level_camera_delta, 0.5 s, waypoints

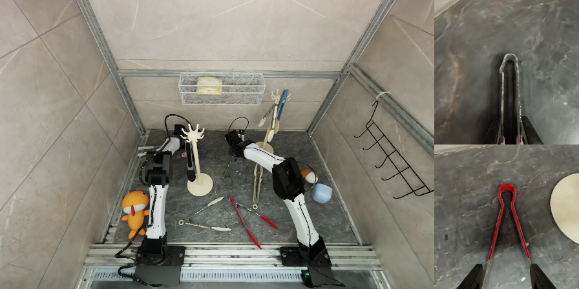R 133 817 637, 13 78 61, 98 -1 -21, 50. L -131 871 704, 46 77 43, 70 -1 -72, 21. Camera 885, 1 77 64, 100 -1 0

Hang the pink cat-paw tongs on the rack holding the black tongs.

R500500500 L488436484502499496479
